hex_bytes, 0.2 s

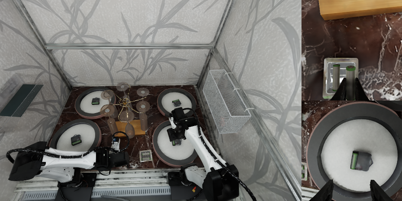R 156 773 352, -6 97 23, 97 0 26, 59. L -182 854 262, 8 86 50, 100 -6 -5, 14. Camera 904, 1 78 63, 100 -1 0

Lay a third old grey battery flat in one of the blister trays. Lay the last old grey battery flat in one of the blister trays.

8008008008008008005F57FD7F9804800800800FFF
